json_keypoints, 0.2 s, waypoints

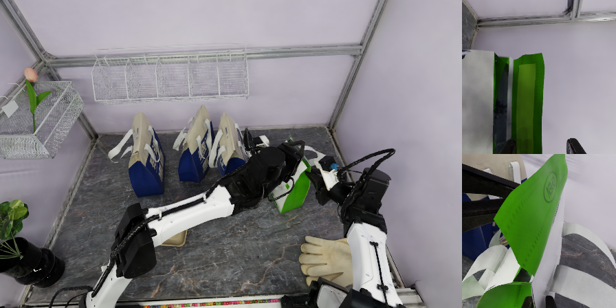R 323 -316 226, 83 48 -27, 54 -82 19, 8. L 354 -272 303, 71 -69 -12, 5 -12 99, 39. Camera -88 -67 824, 64 -1 -77, -4 -100 -2
{"right": {"points": [223.1, -374.3, 258.3, 315.4, -304.7, 223.3, 330.5, -327.5, 228.6]}, "left": {"points": [268.6, -188.5, 317.1, 355.4, -275.3, 332.2, 352.4, -268.2, 273.3]}}

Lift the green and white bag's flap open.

{"right": {"points": [223.1, -374.3, 258.3, 315.7, -305.1, 223.4, 330.2, -327.1, 228.5]}, "left": {"points": [280.3, -190.1, 321.4, 361.5, -282.2, 317.8, 356.9, -269.2, 267.0]}}
